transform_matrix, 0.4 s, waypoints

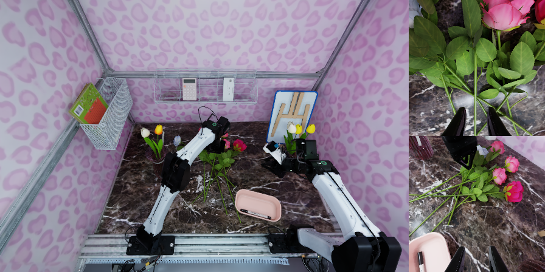R 286 -206 213, 48 58 -66, 76 -65 -1, 26. L 422 11 107, 18 -6 -98, -23 -97 2, 27. Camera -103 68 885, 63 0 -77, -1 -100 -1
right matrix: 0.427 0.764 0.484 0.286 0.497 -0.645 0.580 -0.206 0.755 -0.007 -0.656 0.213; gripper: 0.026
left matrix: 0.955 -0.234 0.181 0.422 -0.226 -0.972 -0.064 0.011 0.191 0.021 -0.981 0.107; gripper: 0.027

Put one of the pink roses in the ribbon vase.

right matrix: 0.428 0.764 0.483 0.286 0.497 -0.645 0.580 -0.206 0.755 -0.008 -0.656 0.213; gripper: 0.027
left matrix: 0.964 -0.234 0.130 0.432 -0.232 -0.972 -0.029 0.007 0.133 -0.002 -0.991 0.016; gripper: 0.021
